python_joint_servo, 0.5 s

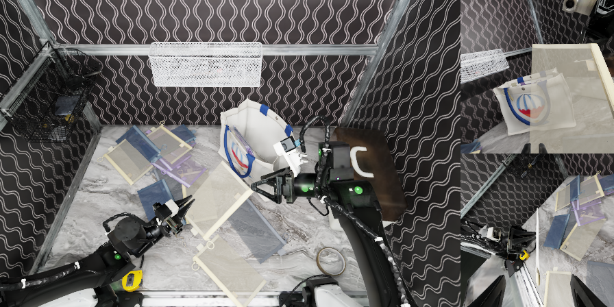R joints 6 61 69 -51 -60 0, 225 -136 330, 27 90 -35, 68 -44 -59, 69. L joints -49 55 14 43 -4 16, 231 59 224, 71 -70 2, -67 -69 -28, 10. Camera -129 -55 885, 63 0 -78, 0 -100 0
right.servo_j([0.109, 1.064, 1.205, -0.893, -1.039, 0.002])
right.gripper.move(0.069)
left.servo_j([-0.855, 0.965, 0.246, 0.745, -0.070, 0.279])
left.gripper.move(0.010)

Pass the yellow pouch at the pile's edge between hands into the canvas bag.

right.servo_j([0.438, 1.131, 1.052, -0.424, -0.770, 0.324])
right.gripper.move(0.066)
left.servo_j([-0.859, 0.964, 0.247, 0.732, -0.078, 0.277])
left.gripper.move(0.000)
